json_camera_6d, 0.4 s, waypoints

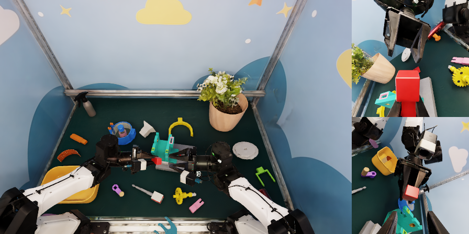R -12 169 714, -99 -4 12, 0 -94 -34, 43. L -84 169 744, 98 6 20, -6 100 -2, 17. Camera 898, 0 -63 -77
{"right": {"position": [-0.012, 0.169, 0.714], "rotation": [-0.124, 0.336, -0.934, -0.003, -0.941, -0.338], "gripper": 0.043}, "left": {"position": [-0.084, 0.169, 0.744], "rotation": [0.197, -0.010, -0.980, -0.061, 0.998, -0.022], "gripper": 0.017}}

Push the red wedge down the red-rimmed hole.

{"right": {"position": [-0.010, 0.168, 0.713], "rotation": [-0.105, 0.349, -0.931, -0.005, -0.937, -0.350], "gripper": 0.044}, "left": {"position": [-0.082, 0.157, 0.741], "rotation": [0.165, 0.325, -0.931, 0.009, 0.944, 0.331], "gripper": 0.000}}
